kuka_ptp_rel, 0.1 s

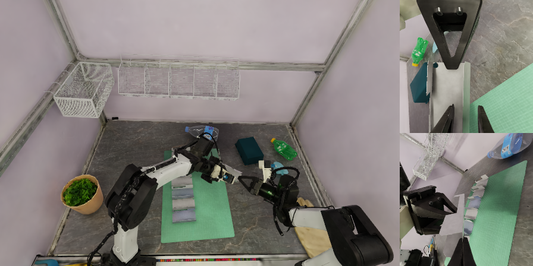R joints 15 92 25 55 -44 48, 327 -97 142, 50 85 -16, 40 -40 -82, 1. L joints -33 106 75 -20 34 81, 340 -28 135, 11 -75 -65, -77 35 -53, 26. Camera -95 85 881, 66 1 -75, 7 -100 6

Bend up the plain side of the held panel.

R: PTP_REL {A1 0.08, A2 0.02, A3 0.01, A4 0.01, A5 0.08, A6 0.03}
R: GRIP(0.0)
L: PTP_REL {A1 0.06, A2 -0.04, A3 0.05, A4 -0.05, A5 0.04, A6 0.06}
L: GRIP(24.9)
